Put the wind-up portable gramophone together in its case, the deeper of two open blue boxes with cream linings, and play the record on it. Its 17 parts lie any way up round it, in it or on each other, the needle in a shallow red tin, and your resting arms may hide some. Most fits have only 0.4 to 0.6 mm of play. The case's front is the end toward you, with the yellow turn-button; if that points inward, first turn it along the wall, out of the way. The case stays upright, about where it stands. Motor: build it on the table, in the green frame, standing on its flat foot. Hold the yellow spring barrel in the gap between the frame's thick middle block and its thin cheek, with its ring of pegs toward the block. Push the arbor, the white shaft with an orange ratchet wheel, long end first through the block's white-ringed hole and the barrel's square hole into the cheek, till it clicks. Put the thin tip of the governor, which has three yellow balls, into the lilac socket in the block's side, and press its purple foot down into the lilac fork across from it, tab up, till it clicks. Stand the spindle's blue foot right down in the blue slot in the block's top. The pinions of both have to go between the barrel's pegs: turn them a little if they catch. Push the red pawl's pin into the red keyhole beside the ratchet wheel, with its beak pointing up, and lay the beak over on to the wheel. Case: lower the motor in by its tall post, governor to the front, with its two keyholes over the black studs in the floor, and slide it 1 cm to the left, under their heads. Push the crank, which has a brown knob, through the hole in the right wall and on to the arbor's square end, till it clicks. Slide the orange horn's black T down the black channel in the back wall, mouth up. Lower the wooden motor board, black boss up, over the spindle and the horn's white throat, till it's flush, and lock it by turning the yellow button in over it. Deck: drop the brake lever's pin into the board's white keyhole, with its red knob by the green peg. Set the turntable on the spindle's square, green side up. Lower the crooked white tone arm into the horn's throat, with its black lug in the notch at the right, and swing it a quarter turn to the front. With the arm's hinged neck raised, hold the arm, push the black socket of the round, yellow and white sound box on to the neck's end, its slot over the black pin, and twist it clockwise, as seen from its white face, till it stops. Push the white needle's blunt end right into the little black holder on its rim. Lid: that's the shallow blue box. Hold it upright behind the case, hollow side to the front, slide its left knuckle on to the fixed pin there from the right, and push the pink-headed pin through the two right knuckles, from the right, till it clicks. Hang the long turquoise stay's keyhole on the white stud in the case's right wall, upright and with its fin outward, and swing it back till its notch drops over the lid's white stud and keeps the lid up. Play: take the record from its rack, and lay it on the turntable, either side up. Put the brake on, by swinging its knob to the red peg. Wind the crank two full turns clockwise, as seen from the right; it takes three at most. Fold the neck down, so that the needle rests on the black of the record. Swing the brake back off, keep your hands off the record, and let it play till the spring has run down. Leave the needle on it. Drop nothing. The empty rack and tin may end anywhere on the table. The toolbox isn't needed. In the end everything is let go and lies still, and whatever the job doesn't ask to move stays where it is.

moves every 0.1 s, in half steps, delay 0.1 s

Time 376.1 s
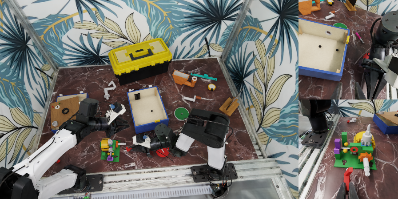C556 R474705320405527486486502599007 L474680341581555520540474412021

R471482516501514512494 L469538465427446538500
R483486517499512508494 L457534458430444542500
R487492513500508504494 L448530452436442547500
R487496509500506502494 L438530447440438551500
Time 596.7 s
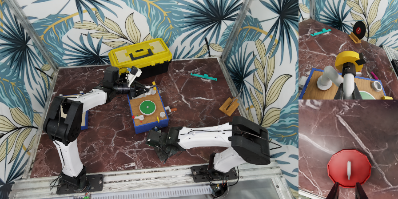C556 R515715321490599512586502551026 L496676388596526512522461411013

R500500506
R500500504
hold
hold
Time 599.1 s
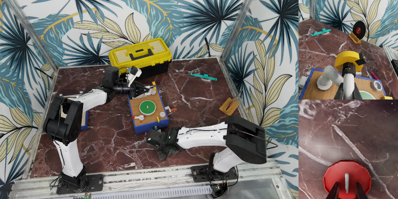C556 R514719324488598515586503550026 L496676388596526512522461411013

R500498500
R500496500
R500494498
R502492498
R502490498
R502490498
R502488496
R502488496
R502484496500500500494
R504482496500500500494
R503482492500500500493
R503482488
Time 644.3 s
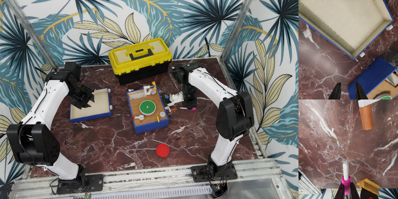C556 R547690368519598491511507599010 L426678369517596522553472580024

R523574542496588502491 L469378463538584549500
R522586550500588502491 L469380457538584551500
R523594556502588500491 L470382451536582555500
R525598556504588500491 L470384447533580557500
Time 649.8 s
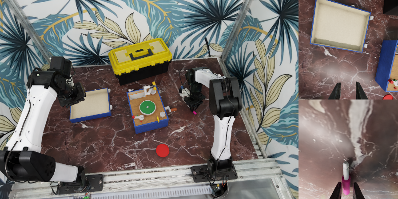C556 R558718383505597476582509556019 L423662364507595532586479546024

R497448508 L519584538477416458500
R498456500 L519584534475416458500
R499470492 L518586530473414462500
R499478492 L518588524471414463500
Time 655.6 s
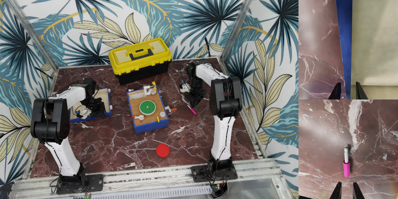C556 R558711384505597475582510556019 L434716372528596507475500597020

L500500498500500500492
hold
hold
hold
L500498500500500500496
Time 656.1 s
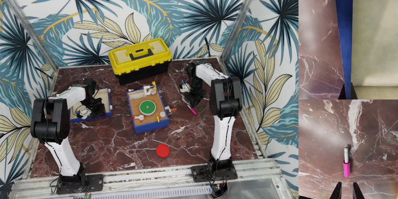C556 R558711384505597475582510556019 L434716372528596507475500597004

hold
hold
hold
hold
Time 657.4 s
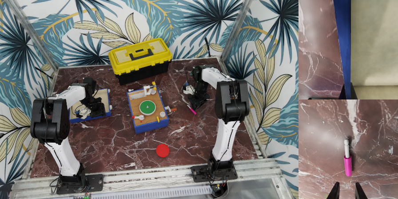C556 R561711380493598482585515550028 L434713371528596505475503597004

R508480527578512557500 L501310534554502499497
R502490526584504553500 L500292530568502500497
R502492526588500549500 L500288526574504500497
R500490518597496542500 L504328543575516512497
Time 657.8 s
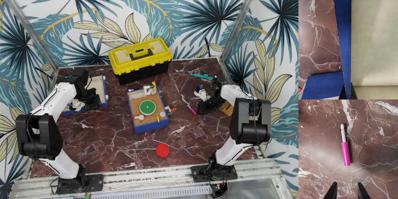C556 R565710374468594514587522545031 L434687373528593525474482595004

R499482512603492535500 L509364561574528526497
R495472514592490524500 L514418592570540546497
R494462524581488513500 L514446616571546558497
R495456540560488505500 L517464632571550566497
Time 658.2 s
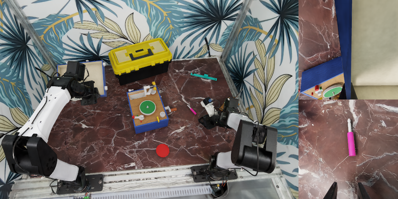C556 R566713367455576547585520549031 L437672376524586545490456589004

R497460540542490501500 L518482640568550572497
R499468536528492500500 L525492637564548576497
R502476526520494500500 L529492631564546580497
R500482518514496501500 L536480625566542580497
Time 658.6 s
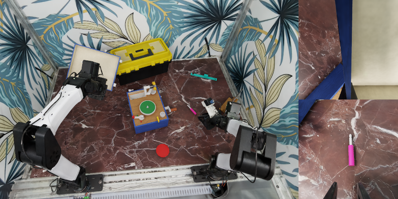C556 R565709369452567557583512554031 L443676390512581557529442576004

R501486516512496501500 L542472622567540582497
R501490512510496501500 L547468612567536582497
R501494508506498500500 L552464603565532584497
R502498504 L557462589563526584497
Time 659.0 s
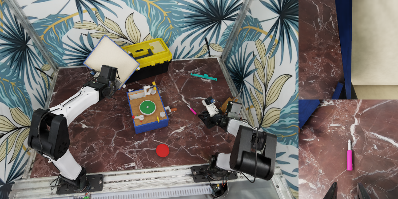C556 R565707371451563560582510556031 L452683401500571570567448553004

L560458577563522584497
L563458557561516585497
L565458542561512585497
L550450528554504571497
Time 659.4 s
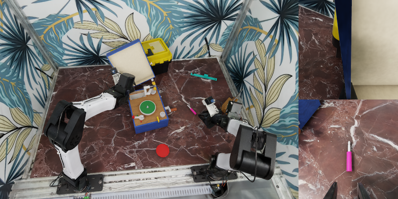C556 R565707371451563560582509557031 L464687407488554583592475529004

L533460517544498556497
L513460513531496533497
L505462512525496516497
L501464512518496505497
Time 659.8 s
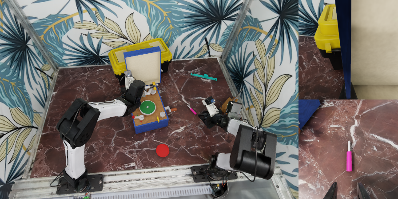C556 R565707371451563560582509557031 L471687408479537591597498523004

L499468512516496501497
L499470510516496499497
L499470510516496497497
L501474510514496495497
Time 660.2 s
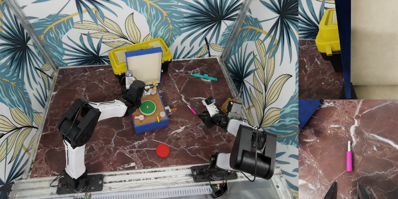C556 R565707371451563560582509557031 L471686408477534591597502523004

L503474510513498493497
L505476508511498493497
L505478506509500493497
L506484504507500493497
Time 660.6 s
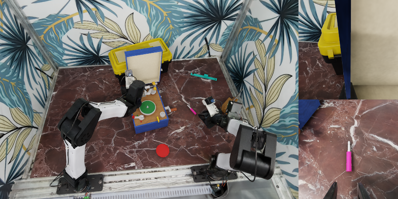C556 R565707371451563560582509557031 L470684409476531592597501525004

L506488504504500494497
L506492502
L504494502
L504494502
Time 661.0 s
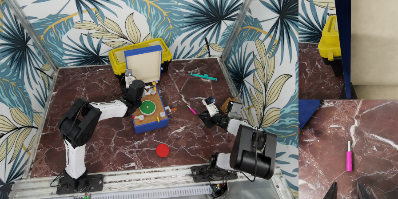C556 R565707371451563560582510557031 L470683409476530593597499525004

L502494502
L502496502
hold
hold
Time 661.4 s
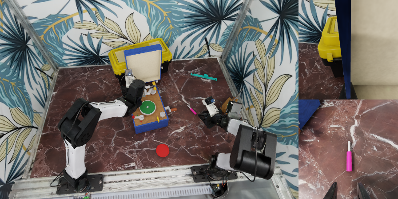C556 R565707371451563560582510557031 L471683410477529593597498525004

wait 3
R491516513
R486526525
R483532533
R486516529
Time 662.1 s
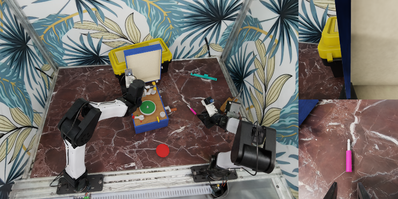C556 R565711372450564558582512556031 L471682410477529593597497525004

R490508529508500497500
R490506527508500497500
R488510525506500499500
R488508525506500499500
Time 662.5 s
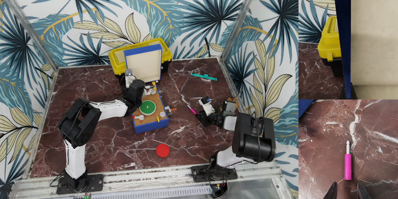C556 R563714375450565558582512557031 L471683410477529593597498525004

R490502525508502499500
R490502525508500499500
R488502523508500499500
R490502519506500499500
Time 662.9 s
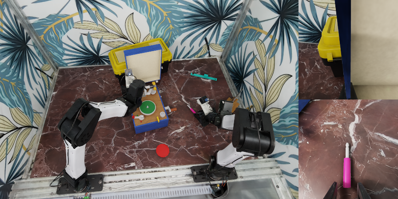C556 R562716377451565558582511557031 L471683410477529593597498525004

R491498515506500499500
R495496512
R495496510
R493496507
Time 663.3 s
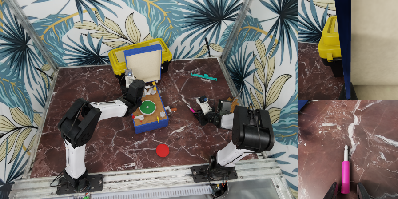C556 R561717379451564559582510557031 L471683410477529593597498525004

R493496507
R496496506
hold
hold
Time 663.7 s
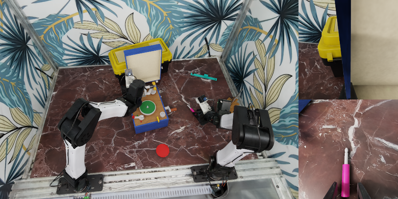C556 R561716379451563560582509557031 L471683410477529593597498525004

hold
hold
hold
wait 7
R498502498500500500480
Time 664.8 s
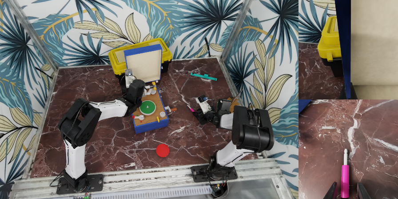C556 R561716380451563560582509557031 L471683410477529593597498525004

R498502498500500500480
R500502498500500500489
hold
hold
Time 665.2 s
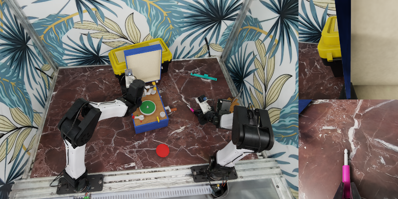C556 R560716380451563560582509557012 L471683410477529593597498525004

hold
R500502498500502500489
R500502498498502500489
R500502496498500500491
R500502498498500500491
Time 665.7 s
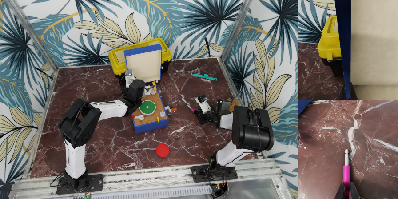C556 R560716380451563561582509557010 L471683410477529593597498525004

R500502496498500500491
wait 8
R500486498
R500468498
R488448521504482496491
R478428552515462493491
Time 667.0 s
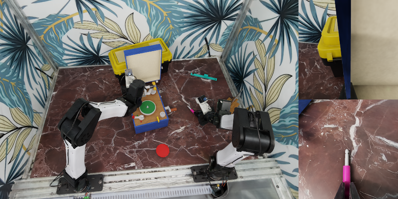C556 R560715378451565558582511557010 L471683410477529593597498525004

R463428583527442490491
R447446584529426490491
R434472571529418492491
R430478564533416495491
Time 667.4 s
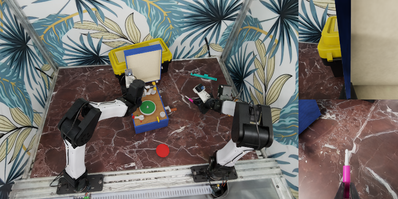C556 R557706392442563552566499575010 L471683410477529593597498525004

R428474564540416499491
R428472564546416504491
R427474562549418508491
R427478556551420512491
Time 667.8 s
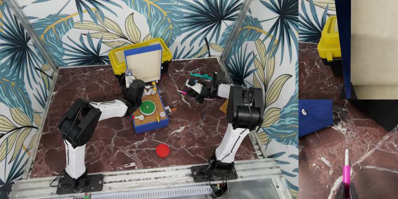C556 R549704404427558536533483593010 L471683410477529593597498525004

R424482550555422517491
R424484546556424521491
R422488540558428525491
R425490534560432529491
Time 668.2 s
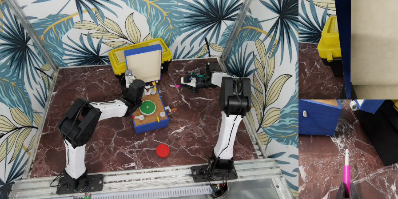C556 R539704415415548521499459591010 L471683410477529593597498525004

R423492512546448528491
R422490492532464525491
R435488481516478519491
R451486486511486517491
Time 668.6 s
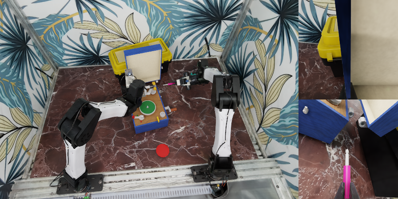C556 R529705418408539508482440578010 L471683410477529593597498525004

R472486496507492513491
R488484499505496512491
R492484501503498512491
R492484499503498512491
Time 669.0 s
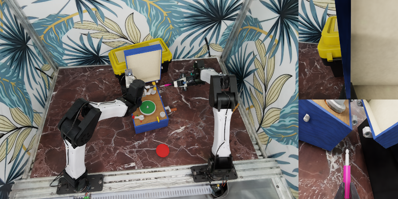C556 R526705417407537506480438576010 L471683410477529593597498525004

R492484499501498510491
R492480501503498510491
R492482501501498508491
R494486501501498506491
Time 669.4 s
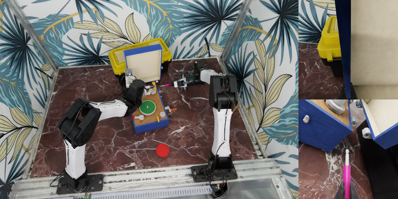C556 R525705417406534506482437576010 L471683410477529593597498525004

R496490500
R496494500
R498496502
hold
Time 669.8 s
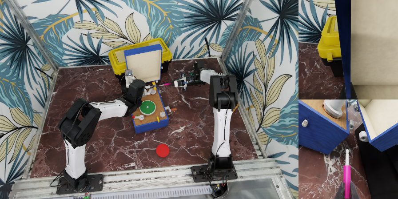C556 R525704416405532506483437576010 L471683410477529593597498525004

hold
hold
hold
hold
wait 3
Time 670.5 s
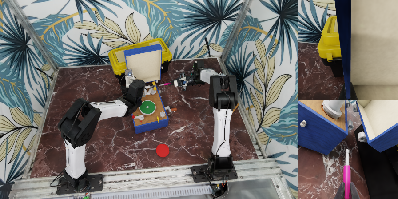C556 R525703417405532506483436575010 L471683410477529593597498525004

hold
L500506494
L501512490
L499516486502502500497
L499518486
L498522482
L497518484
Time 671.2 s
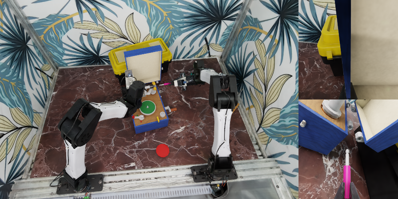C556 R525703417405532506483436575010 L471684409477529593597497525004

L497518484
L493518483
L491516483500498502497
L493514485
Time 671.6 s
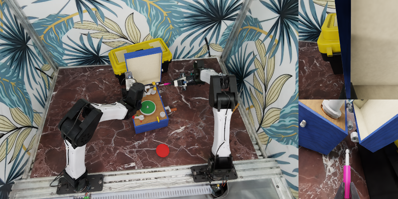C556 R525703417405532506483436575010 L471685407478529593597497524004

L495508488
L493506489
L491508489
L491508491
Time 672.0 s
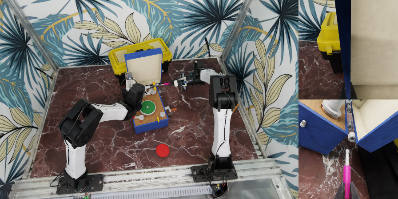C556 R525703417405532506483436575010 L471686407478529593597497524004

L491508491
L493506491
L495504494
L496504496
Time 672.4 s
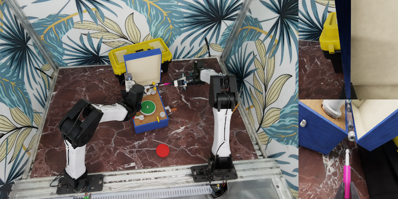C556 R525703417405532506483436575010 L471686406477528593597497525004

L498504496
L498504496
L500504496
L500504496
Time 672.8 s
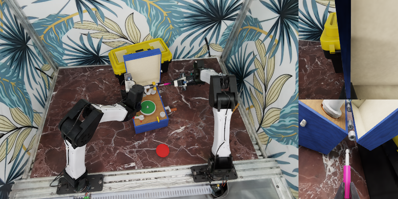C556 R525703417406532506483436575010 L470686406477528593597496525004

L494504498
L490506497
L486506497496500504497
L482506495494500503497
L480502494494500505497
L478502494494500505497
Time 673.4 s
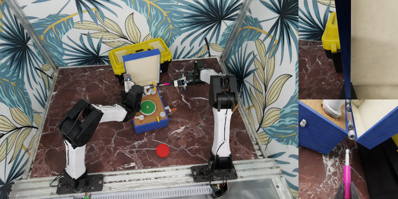C556 R525703417406532506483436575010 L469686406476527593597496526004

L480502494496500506497
L480502494496500506497
L480502494496502506497
L476502494496500506497
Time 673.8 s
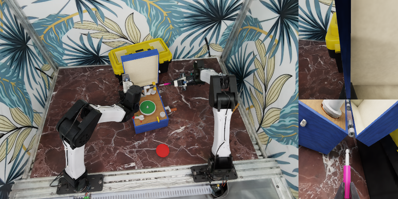C556 R525703417406532506483436575010 L468686405476528593597496525004

L478502494496500506497
L482502497496500506497
L488502499496500504497
L492502499496500504497
